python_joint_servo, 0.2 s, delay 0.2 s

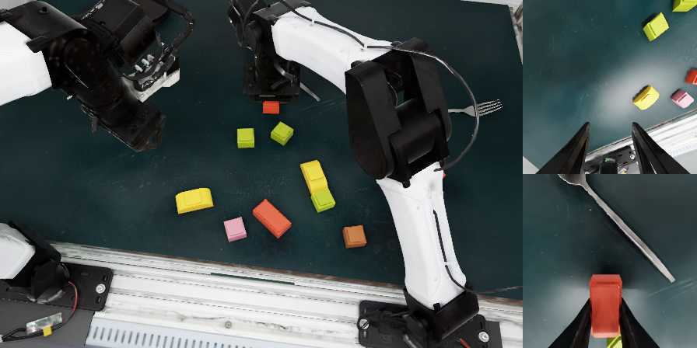R joints 38 133 110 -57 8 32, 404 -19 32, 24 0 -97, 9 -100 2, 31. L joints -30 78 64 -65 0 0, 230 175 134, 16 -9 -98, -49 -87 0, 54. Camera -106 -56 700, 45 5 -89, 12 -99 1
right.servo_j([0.658, 2.321, 1.921, -0.988, 0.142, 0.557])
right.gripper.move(0.031)
left.servo_j([-0.520, 1.364, 1.118, -1.131, -0.008, -0.004])
left.gripper.move(0.054)

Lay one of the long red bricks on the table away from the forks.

right.servo_j([0.659, 2.303, 1.932, -1.008, 0.144, 0.558])
right.gripper.move(0.000)
